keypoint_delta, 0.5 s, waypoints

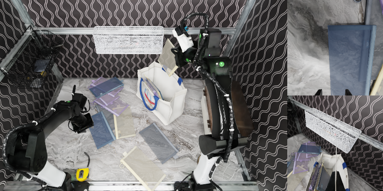R 130 411 582, -49 34 80, 80 -18 57, 2. L -304 812 422, 10 99 10, 87 -14 47, 40. Camera 885, 0 78 63, 100 0 0

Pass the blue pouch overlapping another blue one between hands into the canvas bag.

R500500500504499502497500496 L498499495498503487498499485
